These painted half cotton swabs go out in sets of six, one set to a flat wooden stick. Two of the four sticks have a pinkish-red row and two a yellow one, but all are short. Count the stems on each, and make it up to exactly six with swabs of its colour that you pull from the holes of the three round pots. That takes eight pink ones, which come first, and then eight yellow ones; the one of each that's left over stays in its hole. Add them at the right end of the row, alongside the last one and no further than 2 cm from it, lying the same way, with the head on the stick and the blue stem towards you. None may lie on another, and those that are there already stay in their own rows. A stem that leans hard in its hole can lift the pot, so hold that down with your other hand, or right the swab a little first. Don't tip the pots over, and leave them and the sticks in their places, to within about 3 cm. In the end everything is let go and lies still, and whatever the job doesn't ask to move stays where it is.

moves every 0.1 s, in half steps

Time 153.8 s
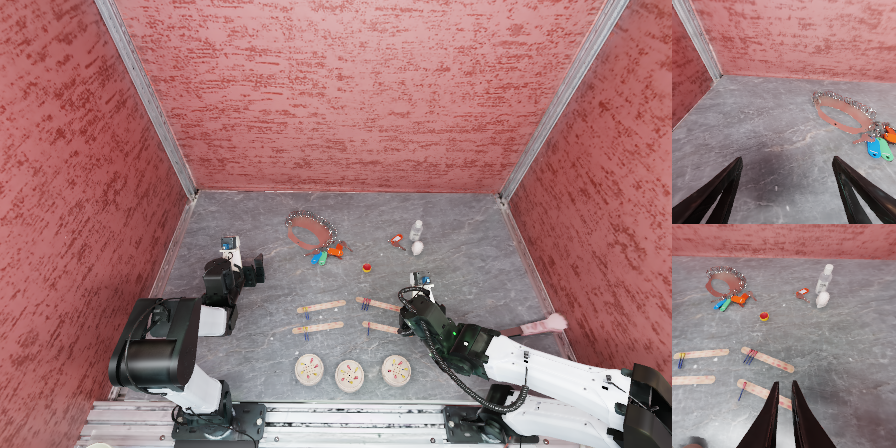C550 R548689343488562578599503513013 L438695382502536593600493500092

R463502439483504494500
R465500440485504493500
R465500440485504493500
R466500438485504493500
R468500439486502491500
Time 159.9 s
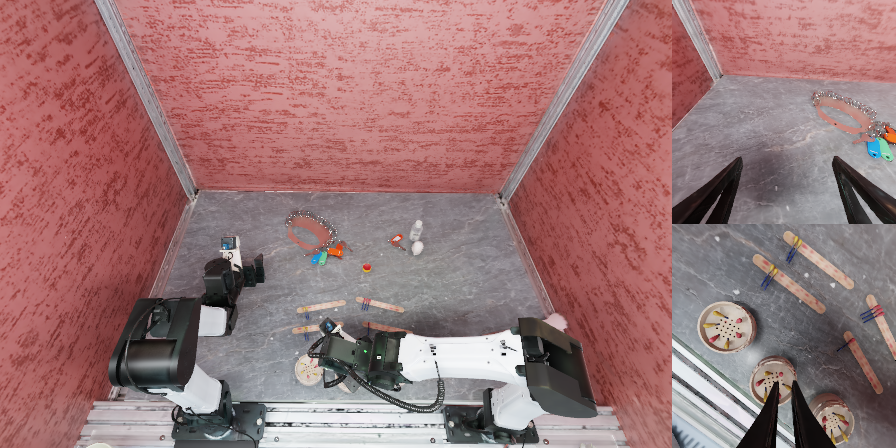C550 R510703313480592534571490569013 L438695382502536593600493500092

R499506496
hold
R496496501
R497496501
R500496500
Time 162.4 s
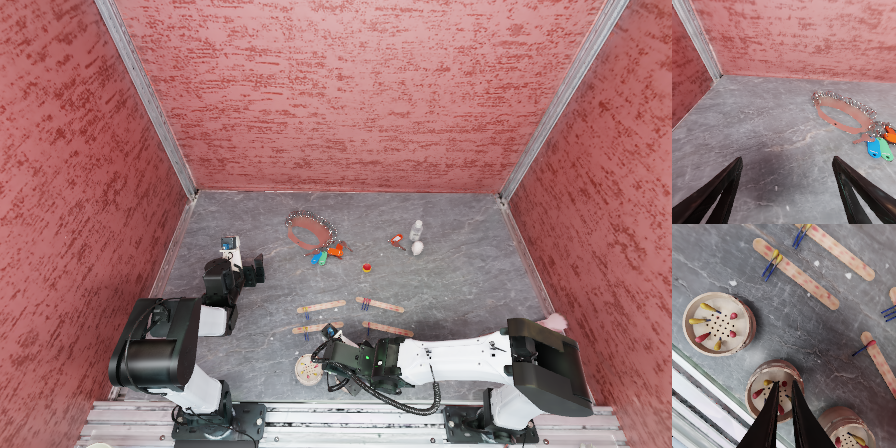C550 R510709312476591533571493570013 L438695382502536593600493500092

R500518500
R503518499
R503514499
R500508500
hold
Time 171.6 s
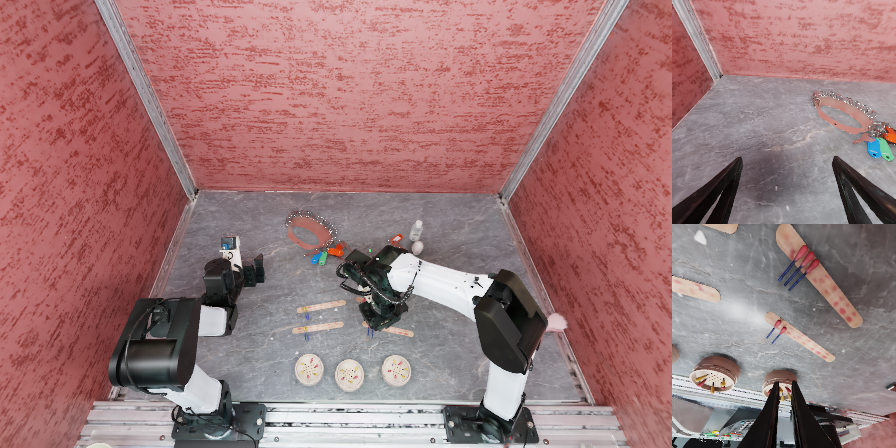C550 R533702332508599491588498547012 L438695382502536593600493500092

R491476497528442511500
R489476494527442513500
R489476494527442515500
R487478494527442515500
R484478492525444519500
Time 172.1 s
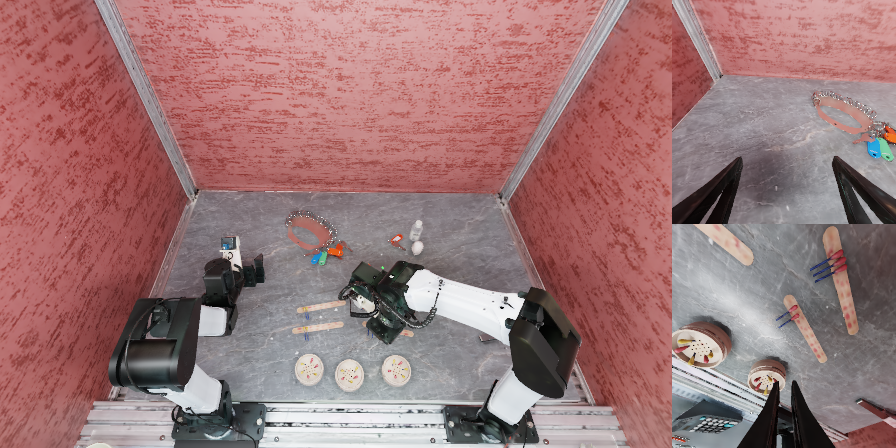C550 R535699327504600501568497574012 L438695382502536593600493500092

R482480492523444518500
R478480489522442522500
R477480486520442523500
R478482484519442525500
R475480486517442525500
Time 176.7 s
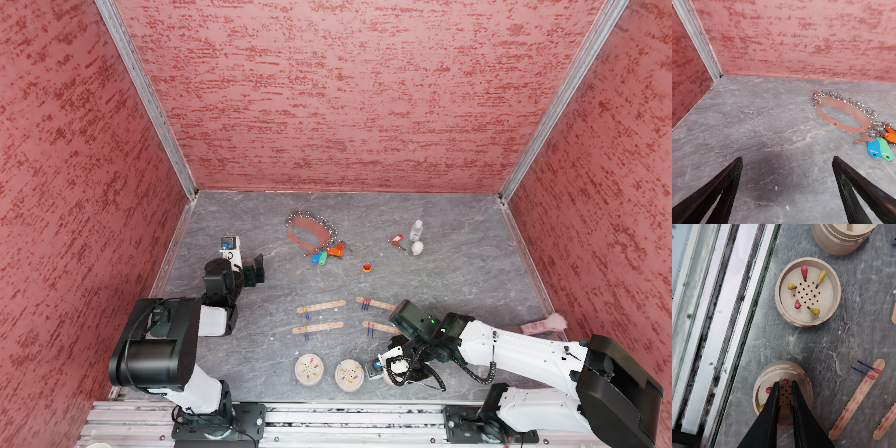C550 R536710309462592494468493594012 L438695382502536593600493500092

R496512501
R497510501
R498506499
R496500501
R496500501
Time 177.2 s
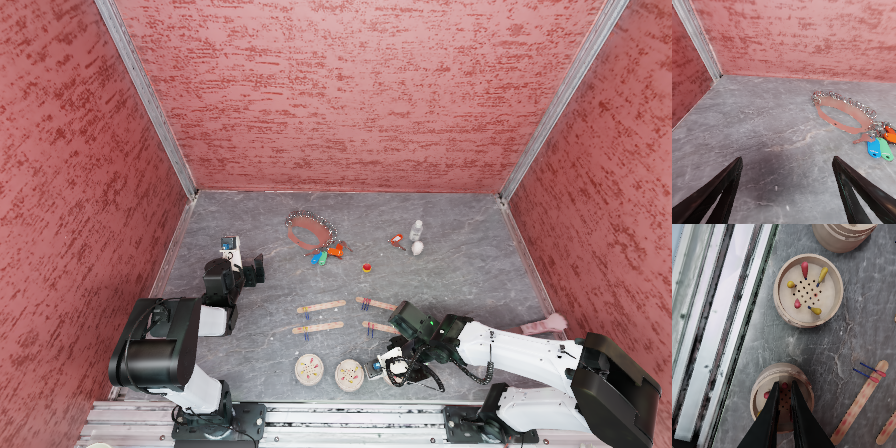C550 R536712309462592495468492594012 L438695382502536593600493500092

hold
hold
hold
hold
hold
hold
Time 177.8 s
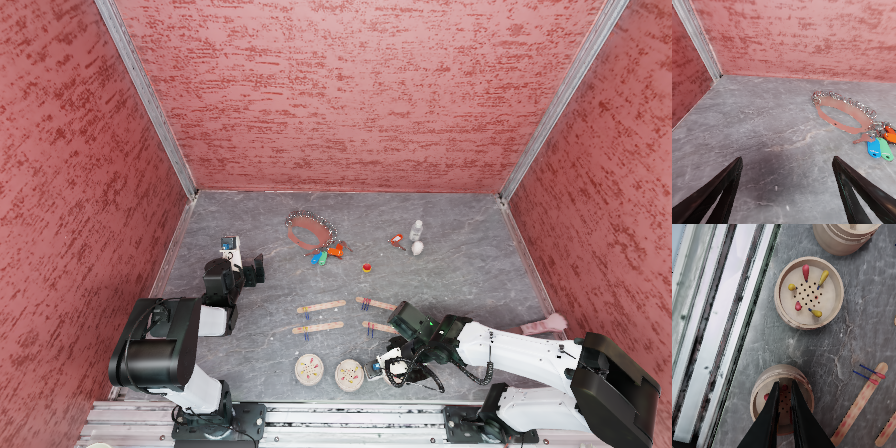C550 R535712309462592495467492594012 L438695382502536593600493500092

R501500503501500498487
R501500503501500498487
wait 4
R499492504498500514496
R496484507494498530496
R493482502489496541496
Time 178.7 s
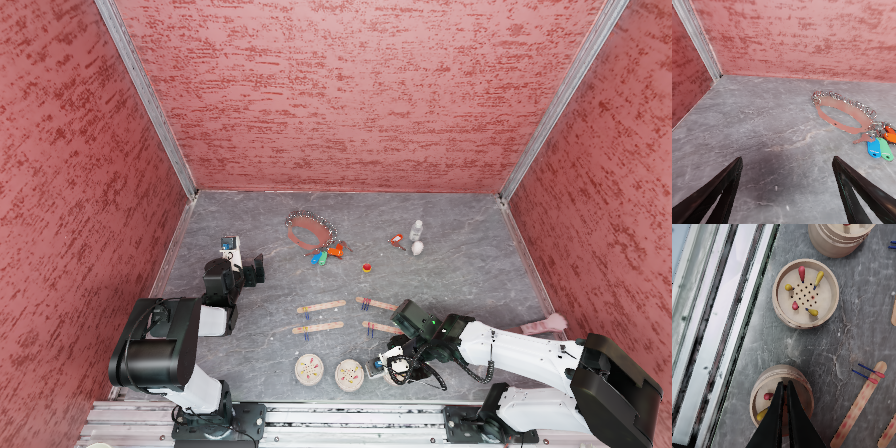C550 R536711310457590493469492595004 L438695382502536593600493500092

R492480497488494544496
R483470494490492537496
R479462493495492528496
R476458490498492520496
R478458491499494515496
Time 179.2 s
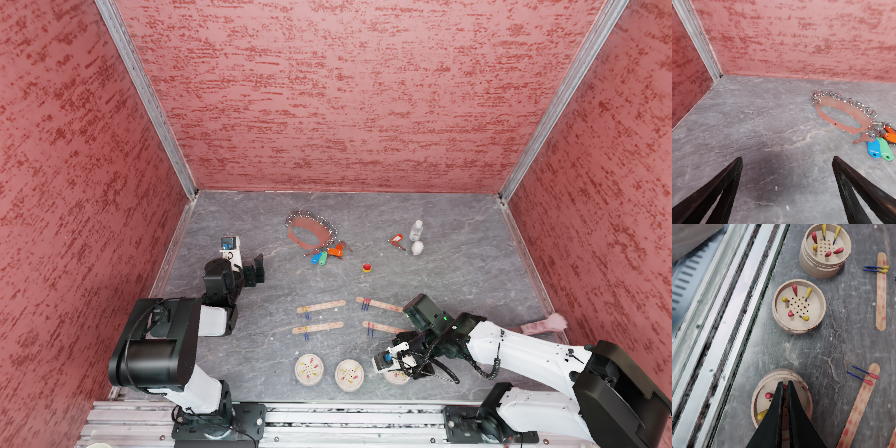C550 R535709310445583489470493595004 L438695382502536593600493500092

R479456493501496511496
R479454493501498509496
R479448493500502506496
R479446493499508504496
R484444499501524496496
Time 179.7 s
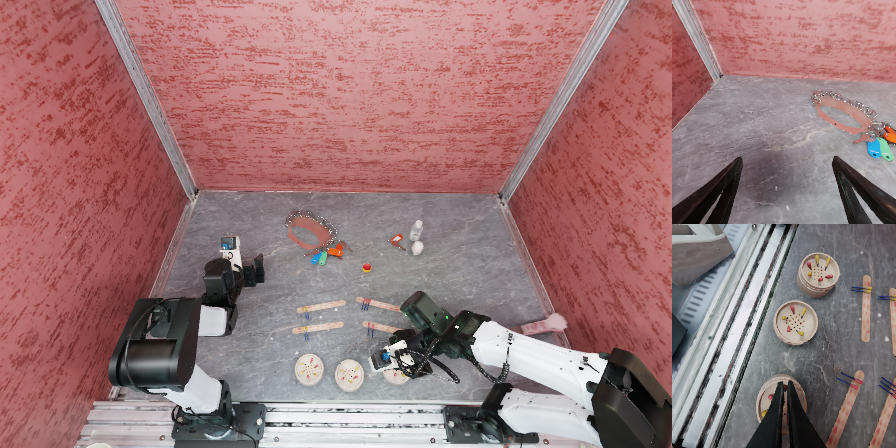C550 R531702308444582489470492595004 L438695382502536593600493500092

R488444504501538490496
R496456518499550483496
R502466532499558479496
R508478545497562478496
R510482547497562478496
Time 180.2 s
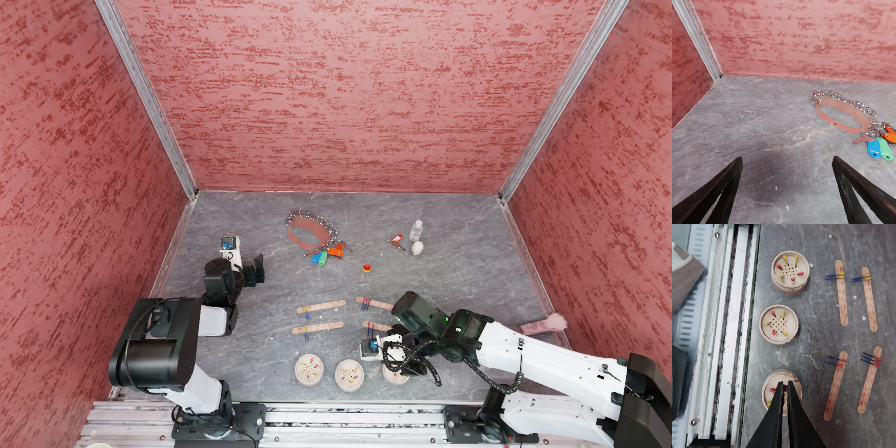C550 R530696310451587502492493599004 L438695382502536593600493500092

R510486552497560478496
R506486551498558480496
R506486552498558480496
R508486553497560482496
R510486554496560482496
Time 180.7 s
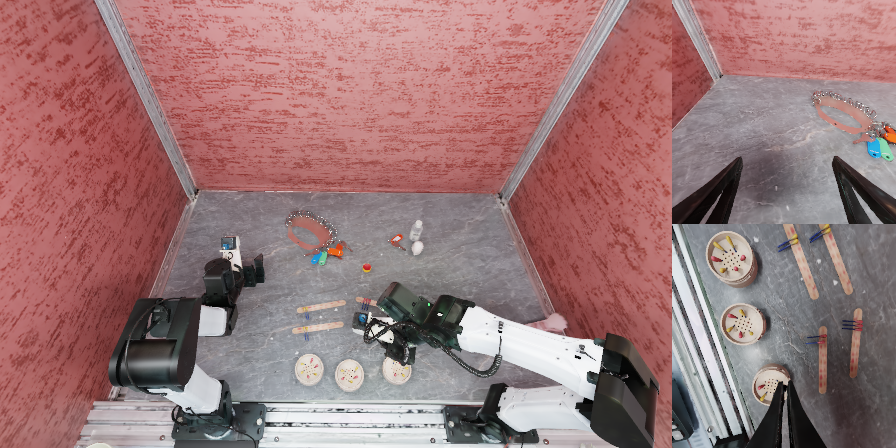C550 R531696319468594513525495597004 L438695382502536593600493500092

R512488554495560484496
R512488552493560483496
R514490553492560485496
R515490551492560485496
R515492549490558484496
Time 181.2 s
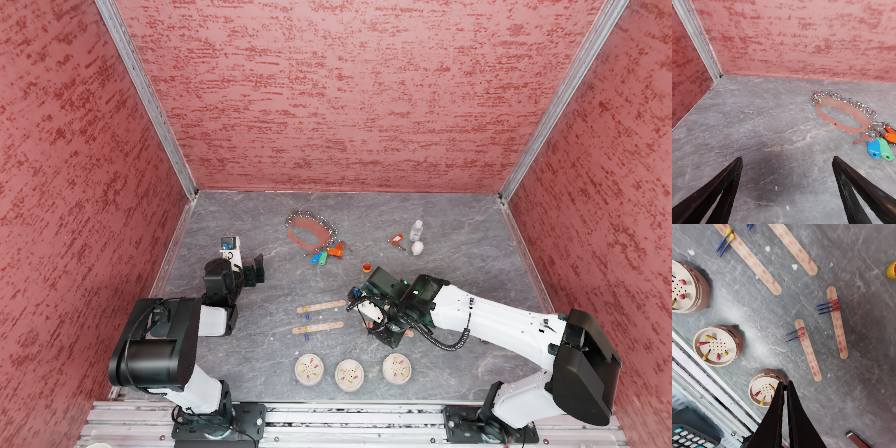C550 R531696329485598515558496582004 L438695382502536593600493500092

R516492547488558485496
R516494547488558485496
R516494541485556489496
R513496536480556489496
R514496534480556491496
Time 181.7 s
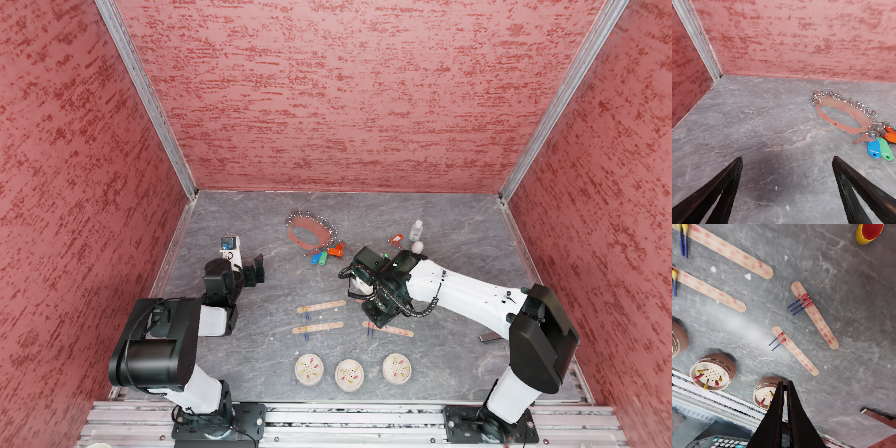C550 R531696338498600509581497558004 L438695382502536593600493500092

R514496534478556491496
R515498530477556492496
R515498530475556492496
R517500527475556494496
R515500526474554496496
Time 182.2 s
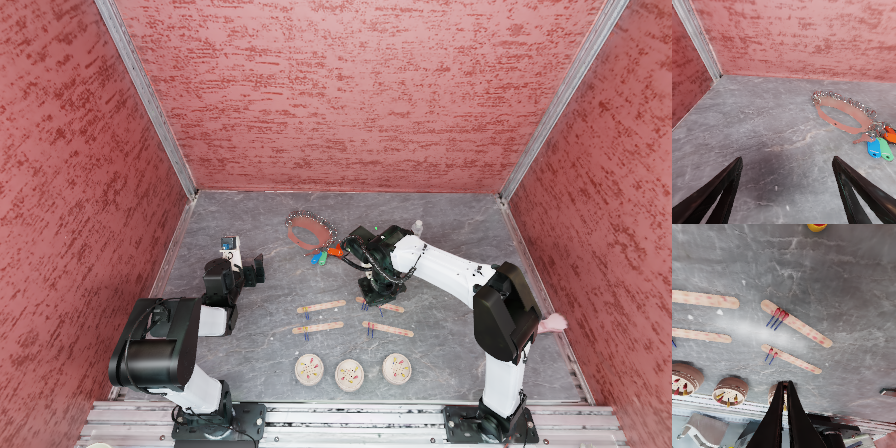C550 R531698348503600497596498528004 L438695382502536593600493500092

R513502523473554498496
R513504523473554498496
R512508521471554499496
R511510518471554499496
R508514515472554501496
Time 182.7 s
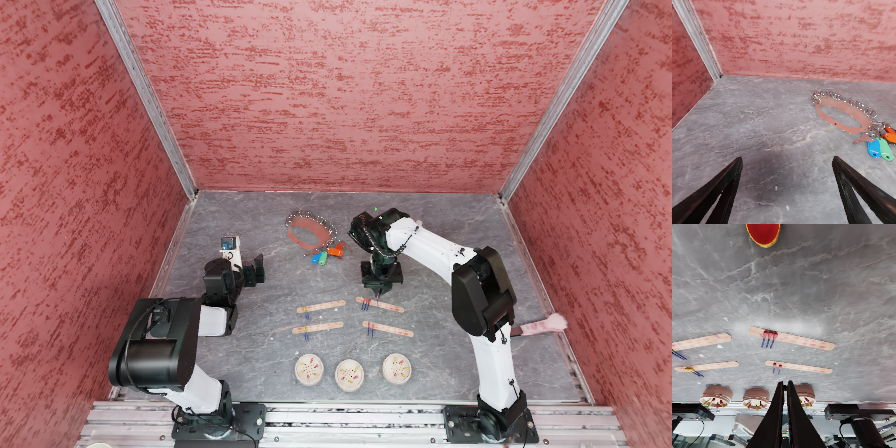C550 R532701355499599483600500496004 L438695382502536593600493500092

R505516510472554503496
R505526504473548504496
R504534501477542505496
R501524496484530503496
R499526497491518503496
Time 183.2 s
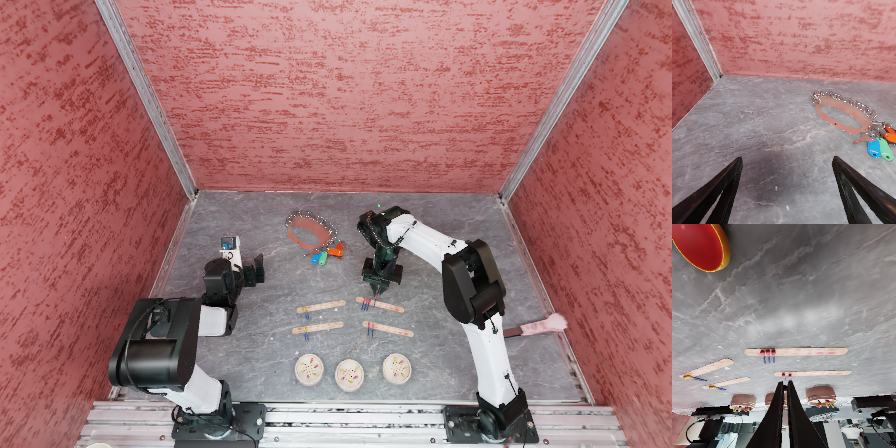C550 R532707357492596473596500472004 L438695382502536593600493500092

R500528494493510502496
R503532492493506502496
R504526493494506500496
R504522495494504500496
R504520495494504500496
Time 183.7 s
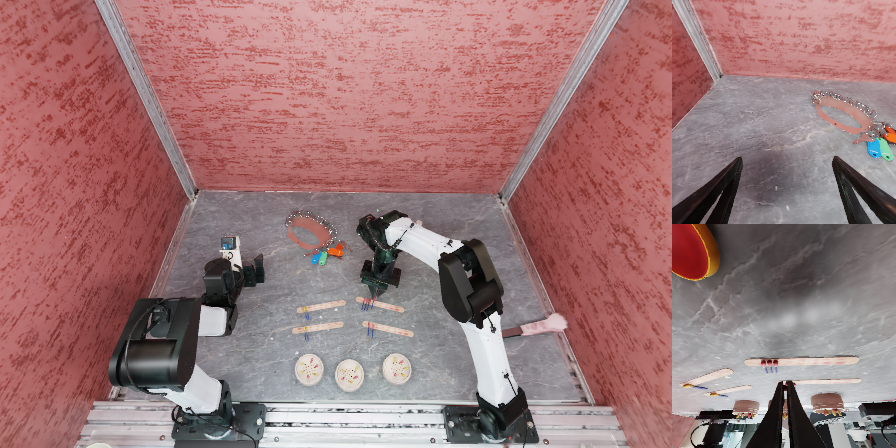C550 R531711358490596473595501470004 L438695382502536593600493500092

R504522493494502500496
R505520491494502500496
R505520491494502498496
R505520491494502498496
R505518491494502498496
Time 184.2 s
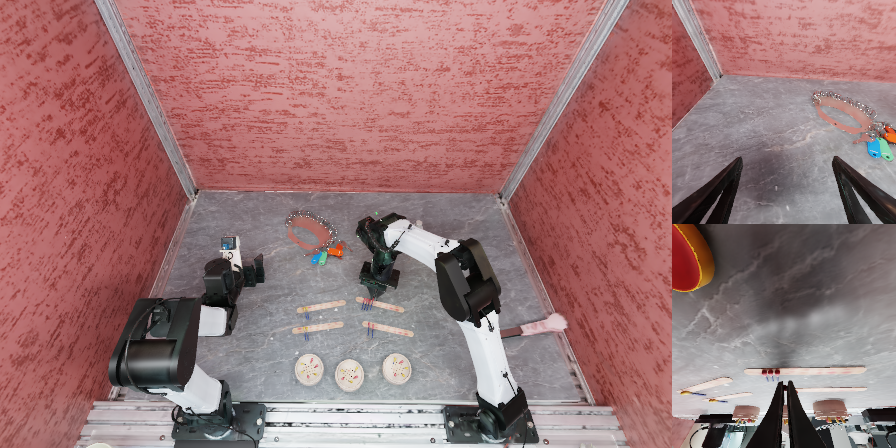C550 R531714358490596473595501470004 L438695382502536593600493500092

R508512490494502498496
R508508490494502498496
R508506490494502498496
R508506488494502498496
R510506489492502497496
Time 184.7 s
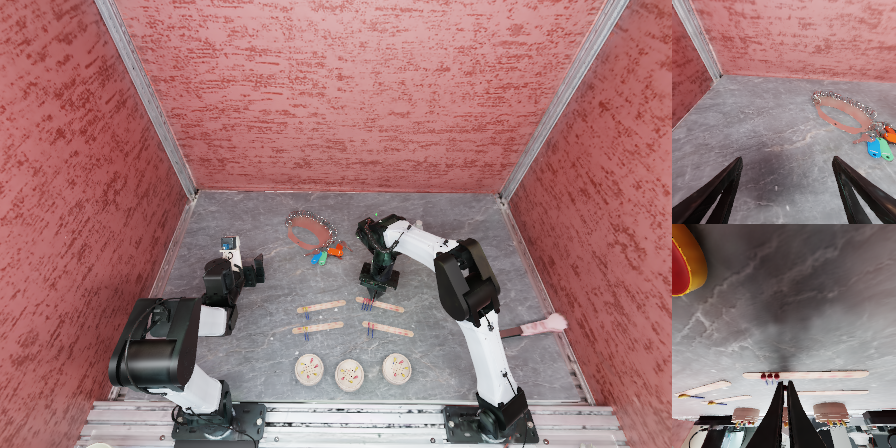C550 R531715358490596473595501470004 L438695382502536593600493500092

R508504490494502498496
R504500493
R503500492
R504498493
R504498495
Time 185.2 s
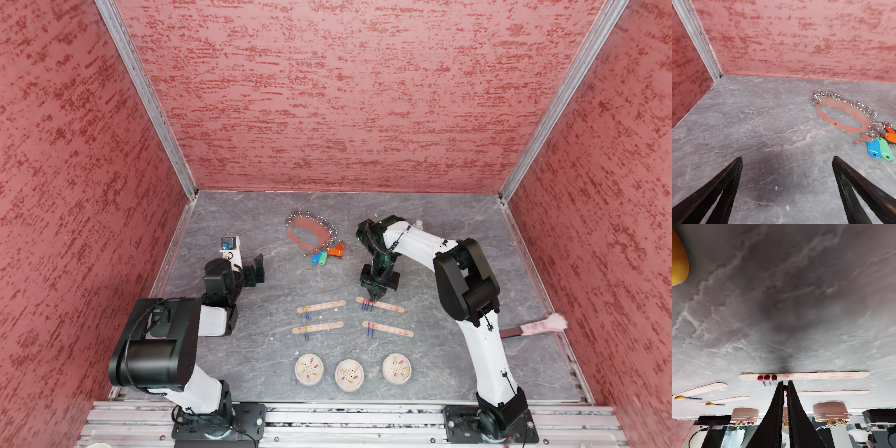C550 R531716357491595472595500469004 L438695382502536593600493500092

R503498497
hold
hold
hold
hold
R499500502500500500514
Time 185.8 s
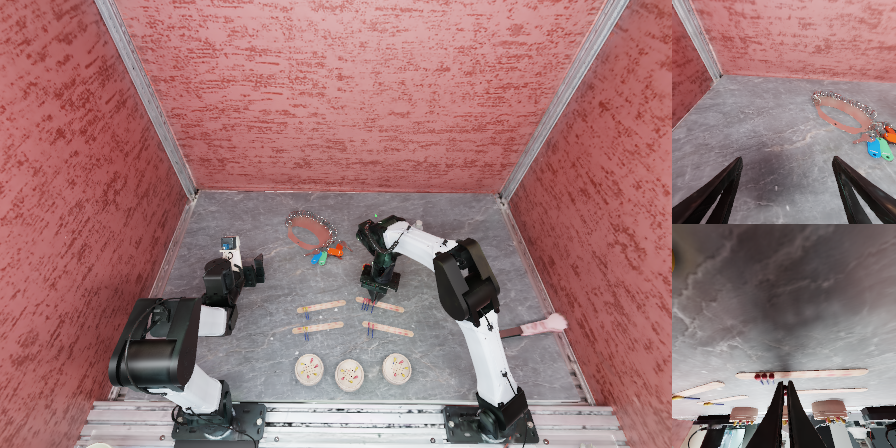C550 R531716357491595470595499469005 L438695382502536593600493500092

R499500502499500502505
hold
hold
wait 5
R496474507506500502500
R494450511509500505500
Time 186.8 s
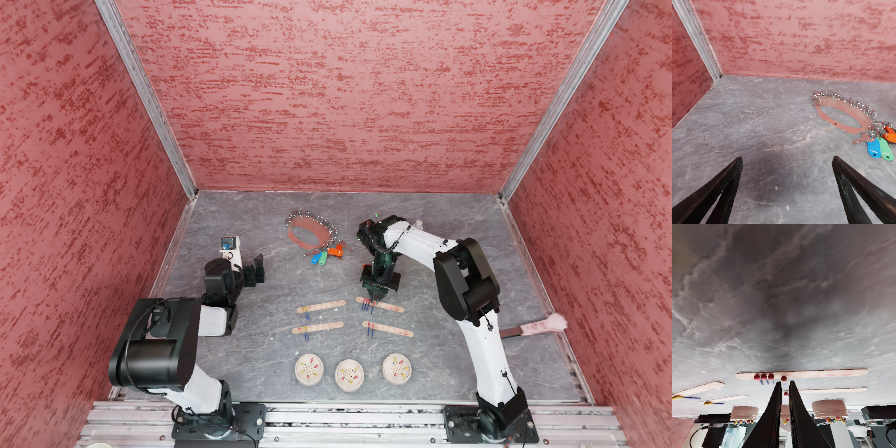C550 R531715357491595470595499469008 L438695382502536593600493500092

R493440508512486502500
R495436503516472501500
R502440488518458497505
R510446476516448495505
R505448472518442497500
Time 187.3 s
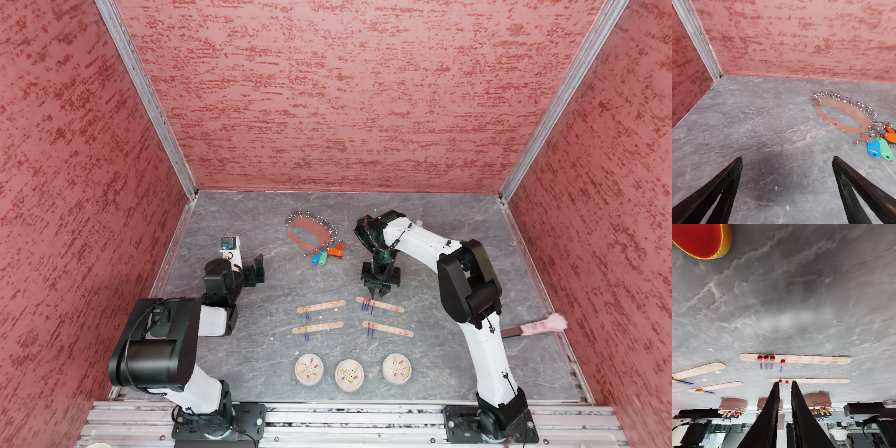C550 R532710356495596473599500485012 L438695382502536593600493500092

R505452472520440498500
R509458473521440499500
R508460477523440501500
R505462478524438504500
R501464484526438504500
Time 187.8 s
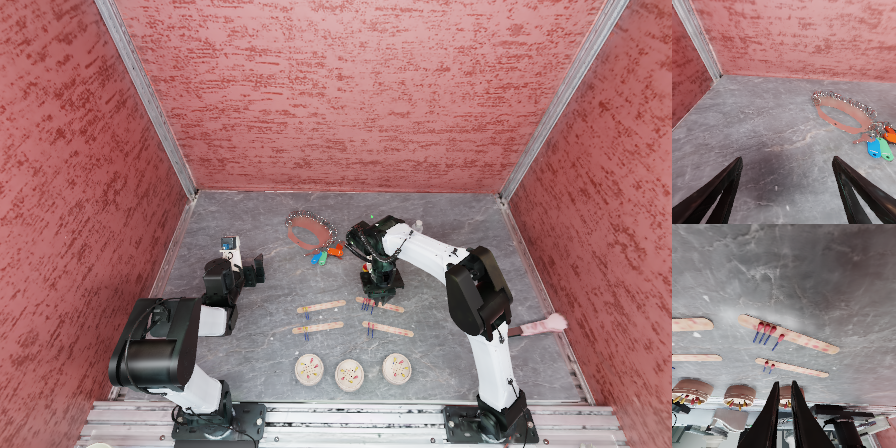C550 R533705350504598479598500519012 L438695382502536593600493500092

R499466483525438506500
R499468485525438506500
R499470483525438508500
R499472483525438508500
R497472484524438510500
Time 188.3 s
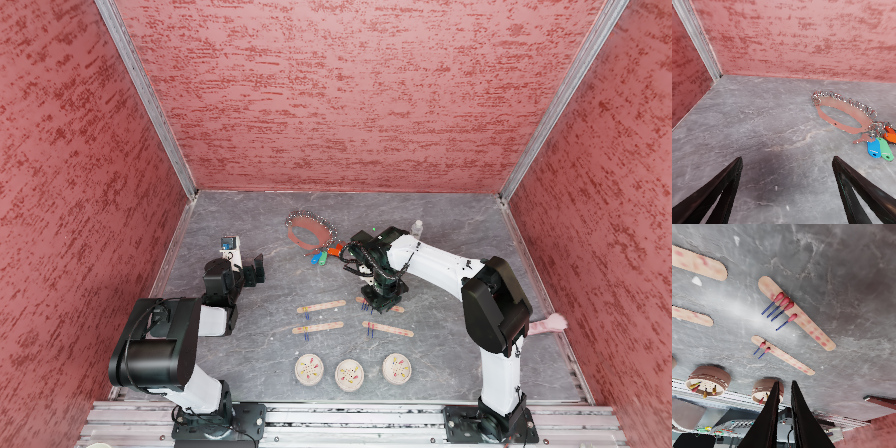C550 R534703344507599487587500548012 L438695382502536593600493500092

R494472485523438512500
R494474485523440512500
R495476484521440513500
R494476481521440513500
R492478480520438515500
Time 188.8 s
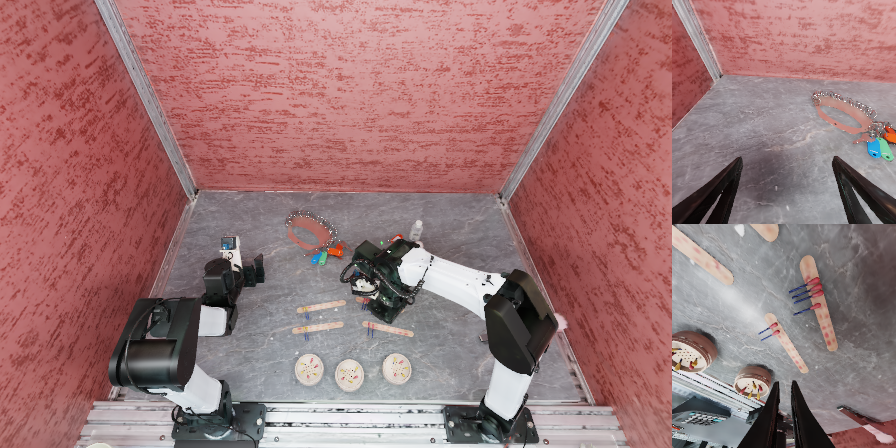C550 R536700338504600495563501577012 L438695382502536593600493500092

R489478477518438516500
R487478477517438520500
R486480479517438520500
R489482477515438520500
R487482475514438521500
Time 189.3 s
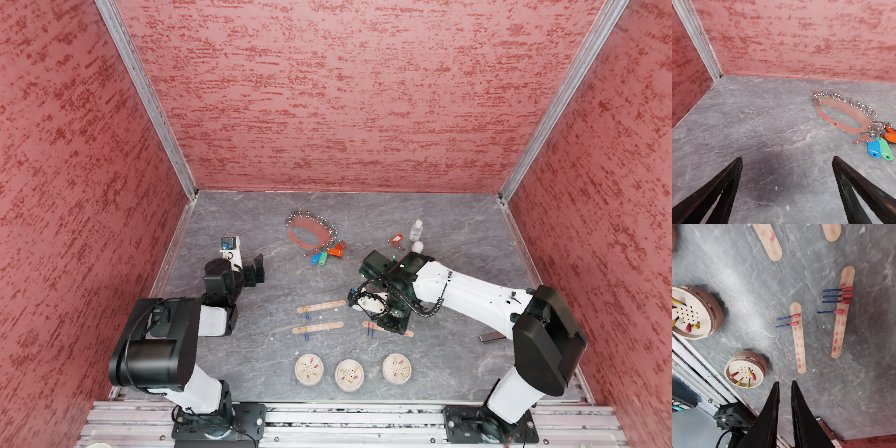C550 R537699332498600499533501594012 L438695382502536593600493500092

R485482474512438521500
R486482472512438521500
R484482472510436522500
R485484468510436522500
R485486468508438521500
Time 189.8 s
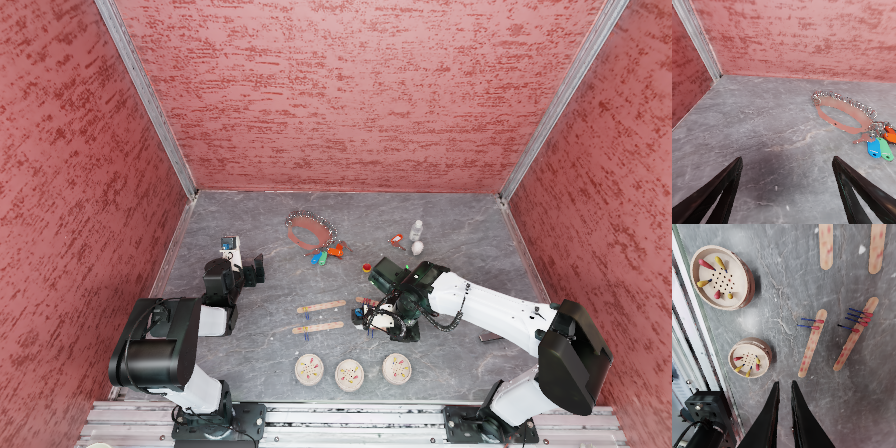C550 R538697326490599498499502600012 L438695382502536593600493500092

R490486465506438521500
R494486462502438520500
R496488461500438519500
R498488461500438519500
R500490460498440518500
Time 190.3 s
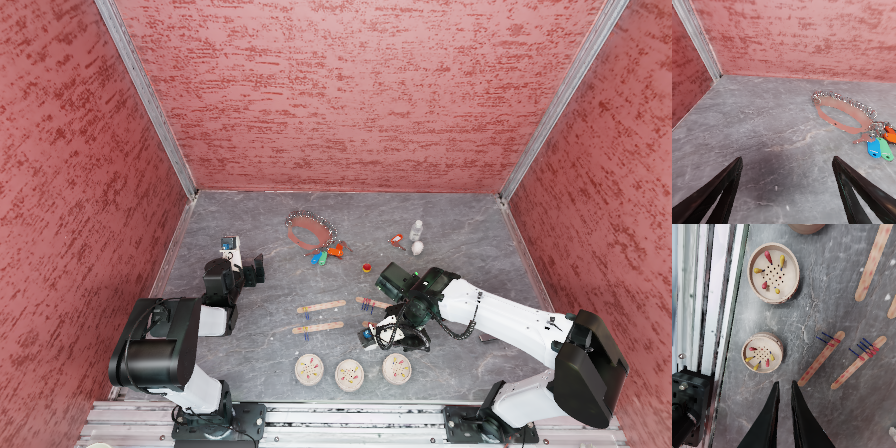C550 R538696320483598492464502593012 L438695382502536593600493500092

R501490458496440518500
R502490456496440518500
R502492456494440517500
R503496453491440514500
R503500453489440513500
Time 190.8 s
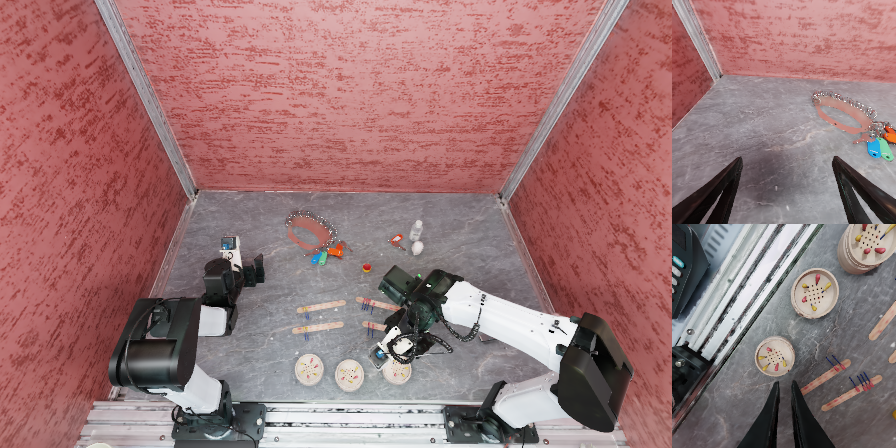C550 R538696314481596482435501576012 L438695382502536593600493500092

R500500454489440513500
R500498456489440513500
R503504453488446511500
R508508450487454506500
R506508458490466505500
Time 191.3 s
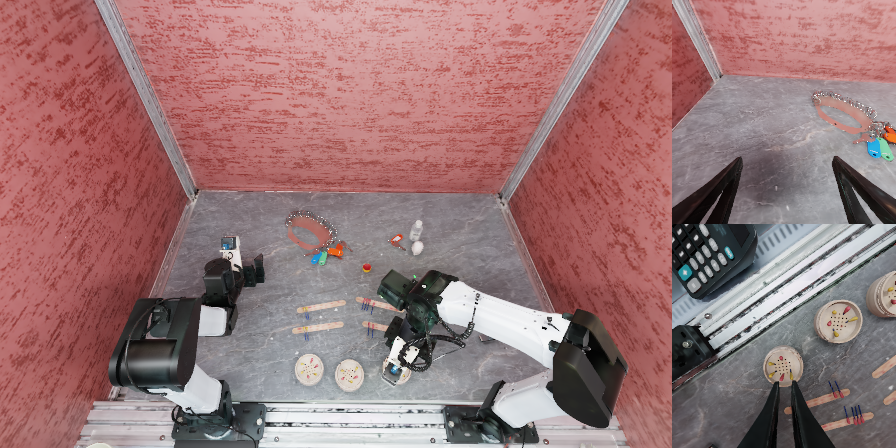C550 R538696308483594471415501553012 L438695382502536593600493500092

R504516470492480504500
R501524479495488503500
R498526487499492504500
R492526491500494506500
R491518495502496507500
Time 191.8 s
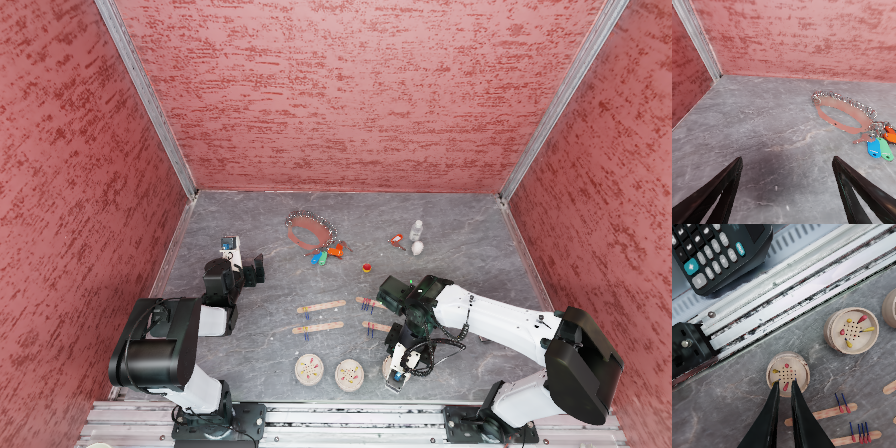C550 R539700306485594468413502549012 L438695382502536593600493500092

R492518493500496506500
R492518493501496504500
R494522492
R494520492
R495514490
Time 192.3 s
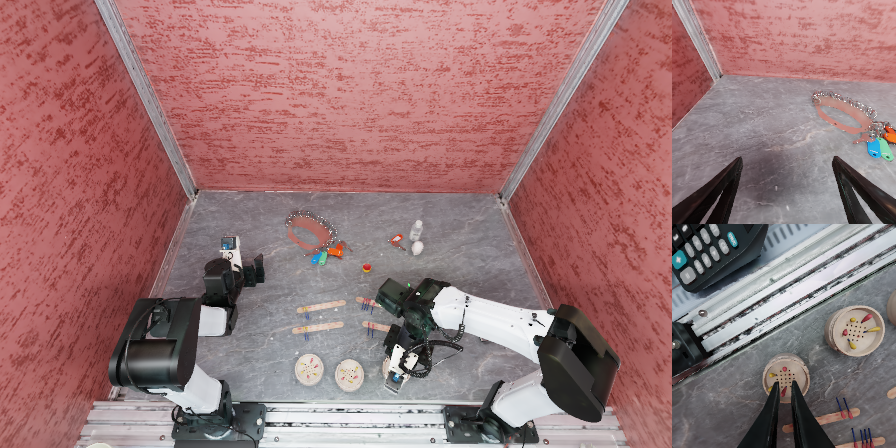C550 R539703307484594469413501548012 L438695382502536593600493500092

R495508490
R495504490
R497504491
R497504489
R499504491
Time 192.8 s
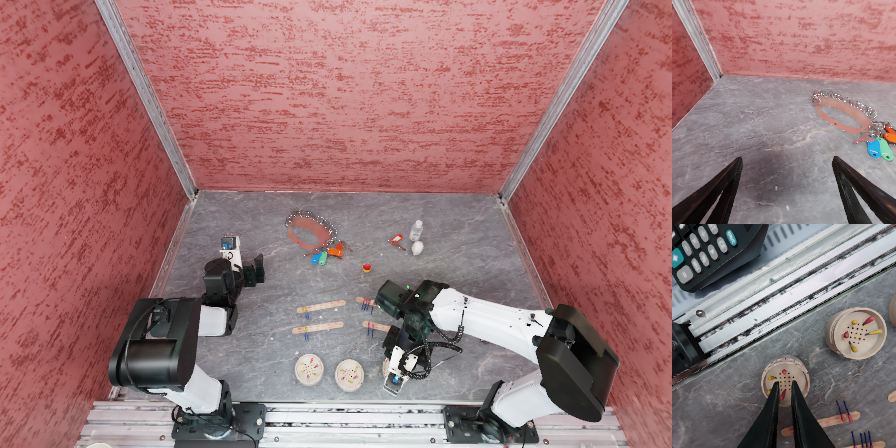C550 R538704306484594469412501548012 L438695382502536593600493500092

R497500495
R496498499
R498496499
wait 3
R501506503
R501514504
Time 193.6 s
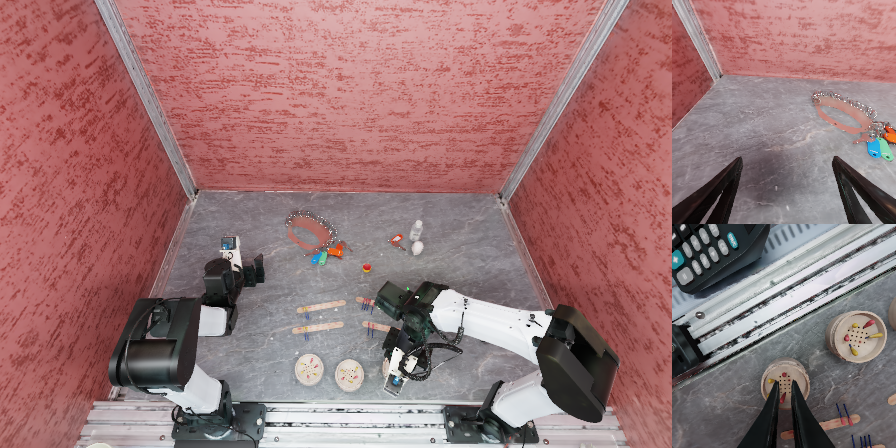C550 R538704306483593468412500547012 L438695382502536593600493500092

R502524507
R501528509500502500500
R501526509
R500526506
R500524506
